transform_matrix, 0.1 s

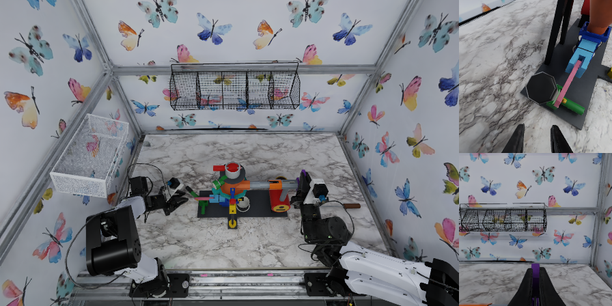R 264 -184 295, 97 1 25, 1 -100 0, 9. L 304 249 83, 44 -75 -50, -86 -51 1, 29. Camera -114 60 881, 63 0 -77, -1 -100 0
right matrix: -0.247 0.006 0.969 0.264 -0.004 -1.000 0.006 -0.184 0.969 -0.003 0.247 0.295; gripper: 0.009
left matrix: 0.263 -0.858 0.441 0.304 -0.424 -0.513 -0.746 0.249 0.866 0.009 -0.499 0.083; gripper: 0.029

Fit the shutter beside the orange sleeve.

right matrix: -0.248 0.009 0.969 0.265 -0.001 -1.000 0.009 -0.183 0.969 0.001 0.248 0.293; gripper: 0.000
left matrix: 0.261 -0.859 0.441 0.304 -0.425 -0.513 -0.746 0.249 0.867 0.007 -0.499 0.083
